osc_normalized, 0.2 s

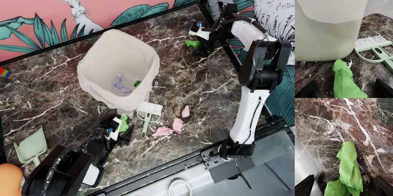R 497 -413 18, 33 43 -84, 77 -64 -2, 98. L 267 51 12, 60 -72 -35, -77 -64 0, 92. Camera 131 -10 750, 26 -10 -96, -36 -93 0

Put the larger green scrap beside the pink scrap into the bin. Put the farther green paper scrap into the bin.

[-0.003, -0.002, 0.001, 0.000, 0.000, 0.000, -0.87, 0.000, 0.000, -0.002, -0.004, 0.002, -0.005, -0.75]
